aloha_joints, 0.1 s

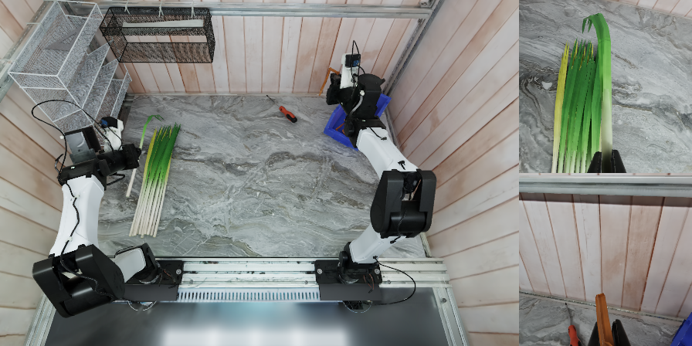R joints 2 95 71 16 -11 -1, 527 -265 304, 97 21 -14, 21 -98 -2, 5. L joints 20 64 52 -34 25 3, 321 344 196, 73 -19 -66, -1 -97 26, 8. Camera -140 -26 895, 48 -1 -88, 0 -100 1
[0.352, 1.125, 0.900, -0.588, 0.439, 0.056, 0.09, 0.027, 1.650, 1.239, 0.283, -0.192, -0.018, 0.05]

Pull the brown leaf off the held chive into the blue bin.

[0.478, 1.081, 0.618, -0.327, 0.463, 0.220, 0.07, -0.097, 1.782, 1.452, 0.095, -0.140, -0.024, 0.04]
